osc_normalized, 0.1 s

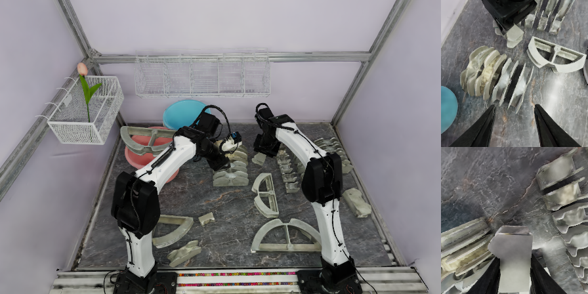R 485 -135 85, 23 4 -97, -39 -91 -13, 40. L 387 39 169, 24 -48 -84, -92 -40 -4, 57. Camera -122 62 864, 64 -1 -77, -1 -100 0

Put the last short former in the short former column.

[-0.014, 0.006, 0.023, 0.068, -0.011, -0.039, 1.00, -0.012, -0.056, 0.032, -0.063, -0.014, 0.095, -0.42]
